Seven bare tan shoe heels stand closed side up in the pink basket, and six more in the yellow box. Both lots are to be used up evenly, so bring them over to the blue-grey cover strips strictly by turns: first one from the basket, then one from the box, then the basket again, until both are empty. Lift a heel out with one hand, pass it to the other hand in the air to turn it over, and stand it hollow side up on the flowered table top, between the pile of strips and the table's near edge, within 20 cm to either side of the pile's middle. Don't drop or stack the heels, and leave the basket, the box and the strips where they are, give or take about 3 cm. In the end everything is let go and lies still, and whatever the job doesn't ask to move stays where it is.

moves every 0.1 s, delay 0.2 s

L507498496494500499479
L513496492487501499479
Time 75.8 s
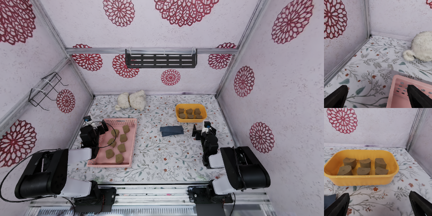C550 R565674357504519598600496496088 L389673359465530589593499537088

L522491487481502498489
L527488486478503497500
L530496481473503496500
L531508475468503495500
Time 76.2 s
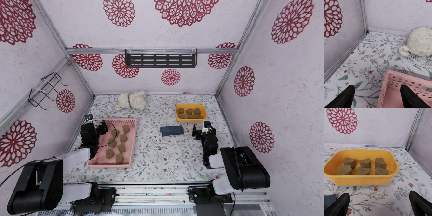C550 R565674357504519598600496496088 L396667358469539587594501533067

L532517471465503495500
L532520469465503495500
L531517468466503495500
L530514469466503496500
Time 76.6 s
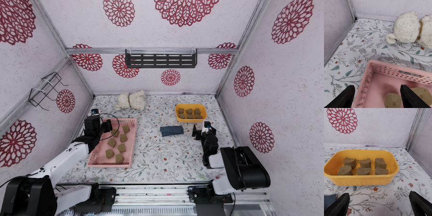C550 R565674357504519598600496496088 L408666354479562575597503524067

L531512469466503495500
L532510468467503495500
L533510470469503495500
L531510472472503495500
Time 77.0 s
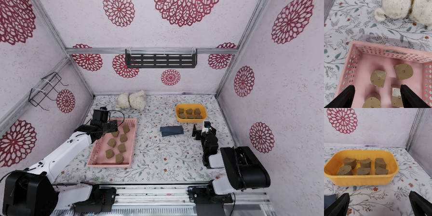C550 R565674357504519598600496496088 L419667349487582556598504518067

L521508478479501497500
L516510482482501497500
L513511486484500498500
L514511490485501498500
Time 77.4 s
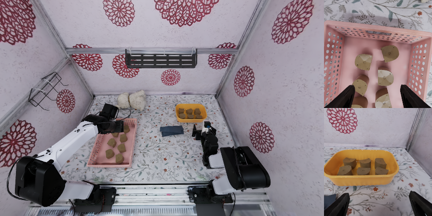C550 R565674357504519598600496496088 L428670345493593537599502513067

L512508492488501498500
L506507493492500499500
L502506494495499499500
L500507496496499500500
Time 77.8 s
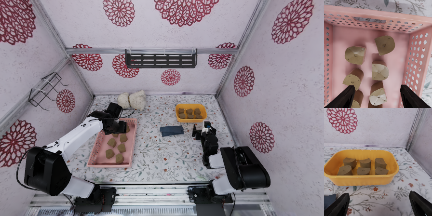C550 R565674357504519598600496496088 L432673343496596527599501511067

L498510496496499501500
L497512497496499501500
L497513496496499501500
L497511495497499501500
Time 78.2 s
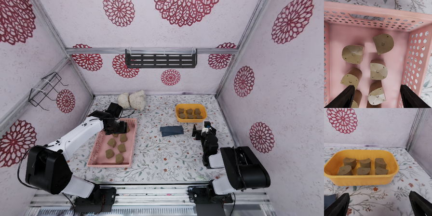C550 R565674357504519598600496496088 L432674344497596526599500511067

L498509495497499501500
L498506496497499501500
L498505496497499501500
L498505496497499501500
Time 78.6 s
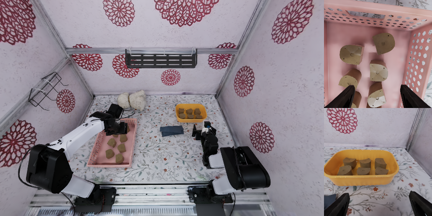C550 R565674357504519598600496496088 L432676343497597526599500511067

L498505496497499501500
L498504496497499501500
L498503496
L498502496
L498501497
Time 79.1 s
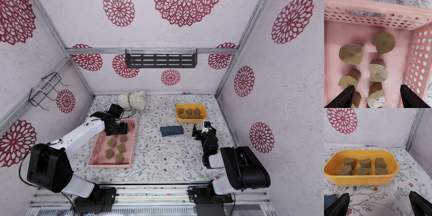C550 R565674357504519598600496496088 L432677343497597524599501512067

L499500499
hold
hold
hold
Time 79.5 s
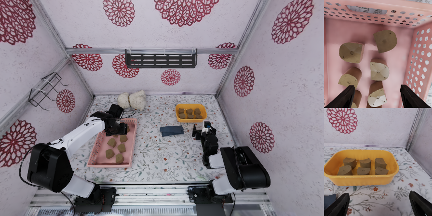C550 R565674357504519598600496496088 L432677342496597523599501512067

hold
L503508503502501500500
L507516505503502500500
L508527505503502500500
L508532507503501500500
L507534507503501499500
L506533507504501499500
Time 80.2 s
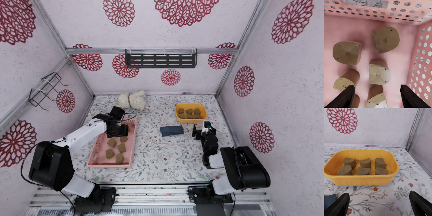C550 R565674357504519598600496496088 L433684342496597522599501511067

L504529506503501500491
L504524505503501500491
L504517505503501500487
L503513503502500500492
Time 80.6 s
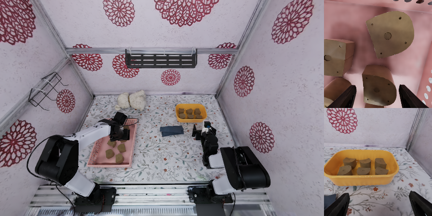C550 R565674357504519598600496496088 L433695341496598521599502511059

L502508502502500500475
L502505501502500500479
L501501499501501500487
L500499498501501501487
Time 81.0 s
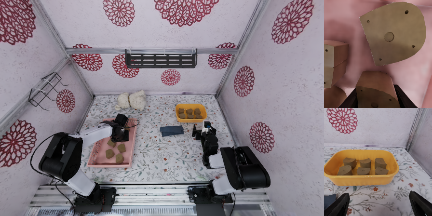C550 R565674357504519598600496496088 L433698342496598521599501511043

L501484500505501499487
L502470503508501498490
L500458503510500497490
L499452503511499496490
R494498499498493502484 L510455500506501489490
R489497499495486504484 L522459499501502482490
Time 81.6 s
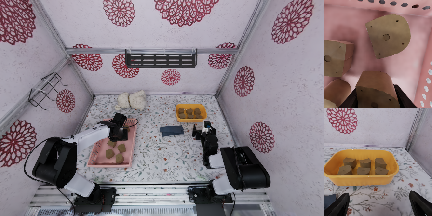C550 R565674357504519598600496496088 L433690341498596528599499511043

R482483496496480507491 L530466500497503476490
R476470495499475509500 L534471499494504473490
R467467492500473509500 L536473498494504472490
R462471489500473509500 L537472498494504472490
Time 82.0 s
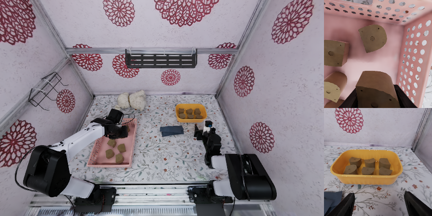C550 R563668356491519598600500509073 L438681341515595526598482511043

R468486490497479507500 L530478499496503479490
R467489490498479507500 L530478501497503479490
R464487489499478507500 L531476503498503478490
R469485491501482507500 L527478504499503480490
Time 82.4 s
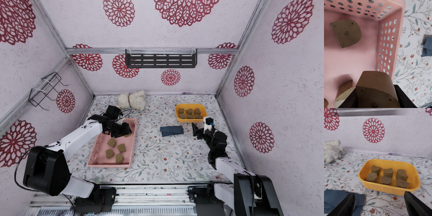C550 R554661353468517593595506531073 L446676341535591521592462511043

R466480491502480507500 L529475505499503478490
R462481490503478508500 L532472505498503476490
R456479488503475508500 L538473502497504473490
R453479486504474509500 L542474499496506471490
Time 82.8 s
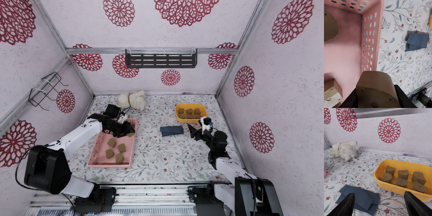C550 R546658350451514586587512547073 L453672340551585516584447512043

R453478486505473509500 L543473498497506470490
R453478485506473509500 L543471499497506469490
R454478485507473509500 L542470499498506469490
R454477484507473509500 L542471498497507469490
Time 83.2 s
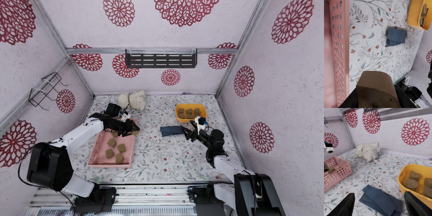C550 R532656346430509571571519567073 L463667341570570512569429514043

R455479484507474510500 L540472496496507470490
R456480484507474510500 L539472495496507470490
R457484485505475510500 L538472494496506471490
R460486488503477509500 L535472495497506472490
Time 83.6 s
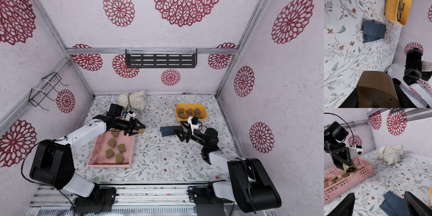C550 R518654341414502551550523584073 L473662341586551507549415517043

R471486490503483507500 L527474498499505478490
R476488493503488506500 L523474499501505480490
R479490495502492504500 L521475499501504482490
R479494498501494504500 L520479496501504483490
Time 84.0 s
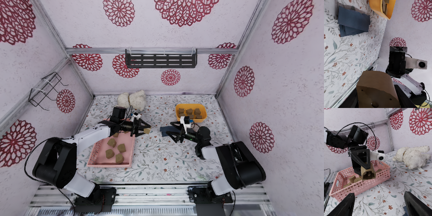C550 R508653339406495534532526591073 L481659340594533504532408522043

R483495500501496503500 L518481496501505485490
R486497501500497502500 L514480496503504487490
R492496502 L510481497505504490490
R493496503 L510483496504504491490
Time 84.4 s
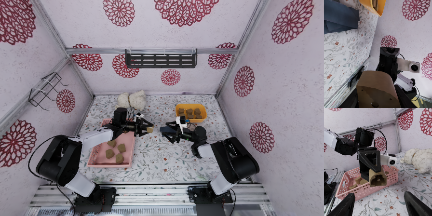C550 R502652337404493527524527593073 L485657341597522503521406526043

R494498504 L511485496502504491490
R492499504 L512488496500504490490
R492499505 L512488495499503490490
R494499505 L510487496500503491490
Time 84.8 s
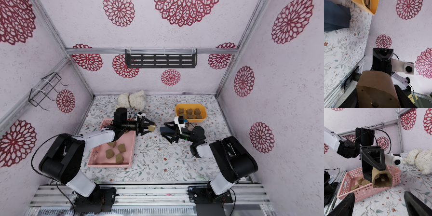C550 R500652337404493525523526594073 L488655341599516503515405527043

R496498505 L507486495503503493490
R498499505 L504486496505503495490
R499498505 L503489495505503496490
R499498504 L503492494505503497490
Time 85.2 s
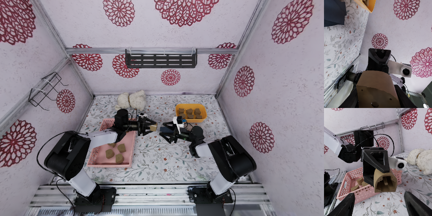C550 R499652337404493526523527594073 L490654342599511503510405531043

R498498504 L503492494505503497490
R499499503 L502494495504503498490
R499499502 L501496496503502498490
L500497498
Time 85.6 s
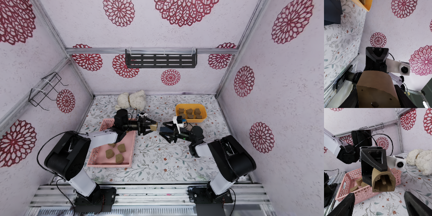C550 R499652337404493527524527593073 L490652341600509501508405528043

hold
hold
hold
hold
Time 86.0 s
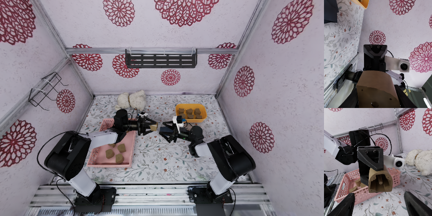C550 R499652338404492527524526593073 L490652340600508500507404526043

hold
R492501506499501500500
R485501512498502500500
R478502513
R476505512497501499500
R480507508497501498500
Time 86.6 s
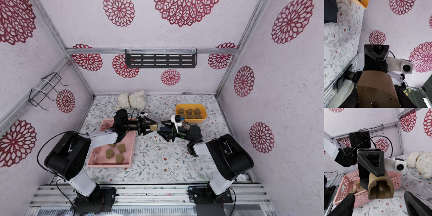C550 R494650340404491527524525594073 L490652340600508500507404526043

R486507505497500498500
R494507503498501498460
R498507503498501498460
R500508503498501498477
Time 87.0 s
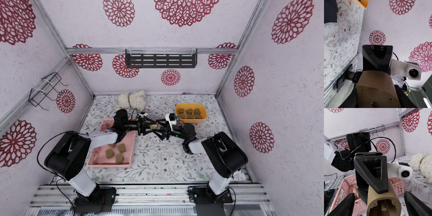C550 R488650341404490526523526594053 L490652340600508500507404526043

R499507500499500498487
R499507500499500498487
R499507500499500498487
R499507500 L497498502500499500529
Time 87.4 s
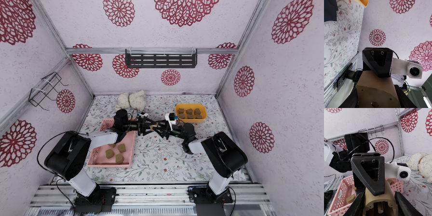C550 R488650341404490527524527593044 L490651340600508499508404526043

R499507500 L494495502500499500529
R507512495496498495490 L487495501500500500520
R517513489494496493490 L481495500
R525516485495494489490 L477495507499500500500
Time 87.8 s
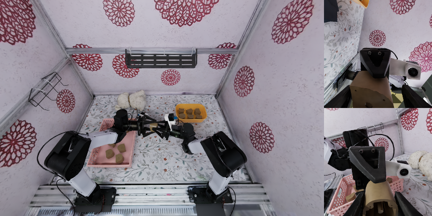C550 R488653341404494527524528593044 L490652340600508500508404528071

R532518483497494485490 L476494514500500500500
R528516487501493481490 L493493522500499503500
R523513490503493478490 L510493528498500505500
R520516491503493475490 L521494532496500509500
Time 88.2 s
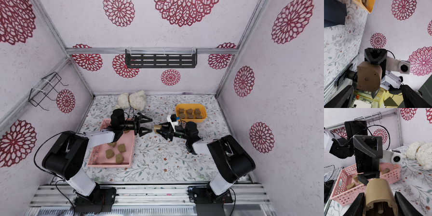C550 R496657340404507525526527593044 L483653344599510504508406533071

R521518492503494473490 L524502532493499512500
R523525488501494472490 L523505531491498514500
R525530485499494471490 L522505531490497514500
R524533483498493471490 L514511519490498512500
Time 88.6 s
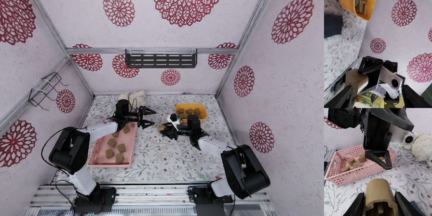C550 R501660340407529522527513595044 L491649355598518504516408535071

R523533482498492471490 L506516506490499511500
R524530483499491471490 L500516498492500508500
R525528485500492471490 L499511499495500505500
R524526487501492471490 L500503501
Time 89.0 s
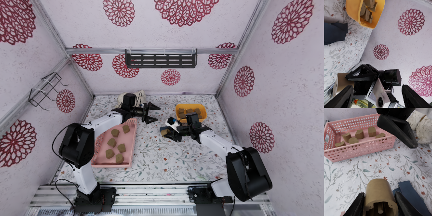C550 R506668338418554517523505597044 L494652360596529504524414544071

R524524489502492471490 L501499502
R522522491502492471490 L501497502
R522521493502493472490 L502497502
R521521494503493472490 L502497502
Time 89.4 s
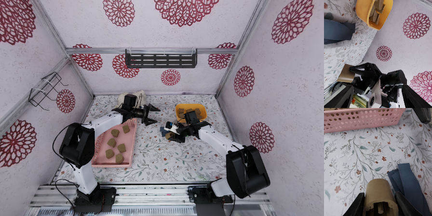C550 R513676336438577514514494599044 L494653359595531503526415547071

R520520495503494473490 L501498501
R516523493502494476490
R514523491500495481490
R511518492499497487490
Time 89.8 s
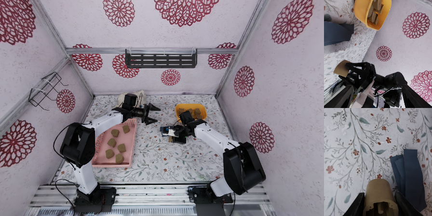C550 R517682335457589513505487599044 L494653360595531503526415545071

R508517494497499493490
R505517495496500496490
R502518495494501498490
R501517495495501500490
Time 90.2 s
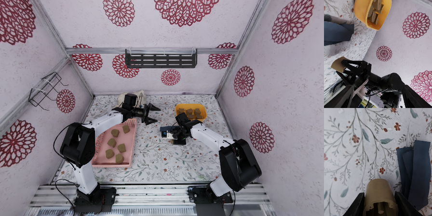C550 R519687334467594512500487599044 L494653360595531503526415545071

R499513496496501501490
R499510496497501501490
R498509497497501501490
R498510498496501501490
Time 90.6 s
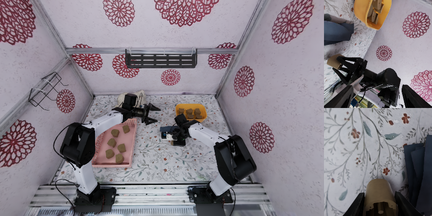C550 R519692334469595509500490600044 L494653360595531503526415545071

R498510498496501501490
R498506499497501501490
R497501500
R497498500
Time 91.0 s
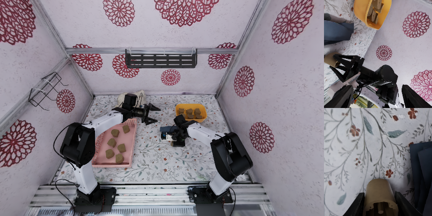C550 R519695334470595506499494600044 L494653360595530503526415545071

R497497500
R497497500
R497497500
R498497500
R498497500
R498497500
R498498500
R498498500
R499498501
R499498501
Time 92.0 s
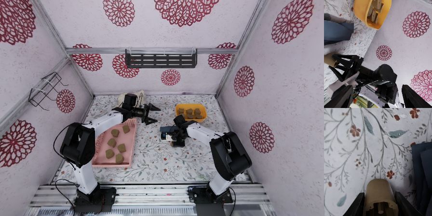C550 R518695334469595505500494600044 L494653360595530503526415545071

hold
hold
hold
hold
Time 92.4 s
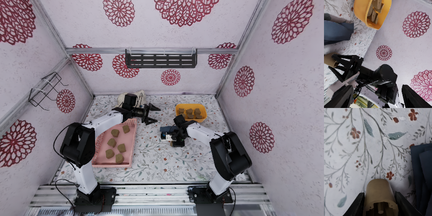C550 R518695334469595505500494600044 L494653360595530503526415545071

R501503498499500500507
R502508496498500499500
R502505495498500499516
R503502494498500499515
R506499494499501499510
R508496495
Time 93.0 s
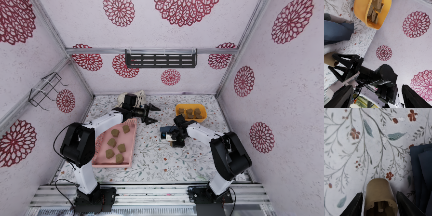C550 R518695334468595505500494600058 L494653360595530503526415545071

R507484496501501501500
R506474498503500503500
R508466497505500504500
R509461497506500503500
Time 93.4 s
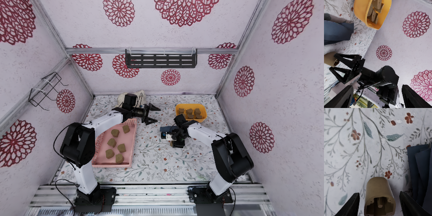C550 R518691334467594508501492600059 L494653360595530503526415545071

R515472503502506500500
R520484510497513497500
R525495517493520496500
R527500518491525495500
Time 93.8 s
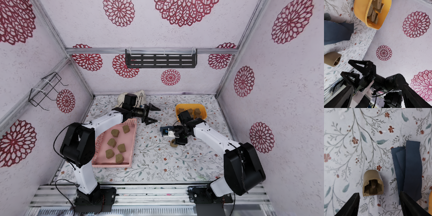C550 R520679337463591516506485599059 L494653360595530503526415545071

R529503519490527494500
R529504520490528494500
R529504521490529494500
R530504521490530494500
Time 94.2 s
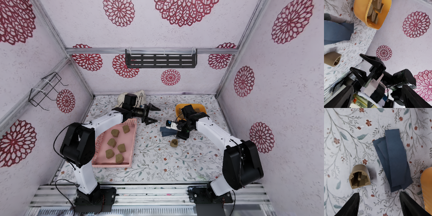C550 R526676345468593520529490595059 L494653360595530503526415545071

R530505520490530495500
R530505519489530495500
R530506519489530495500
R530506519489530494500
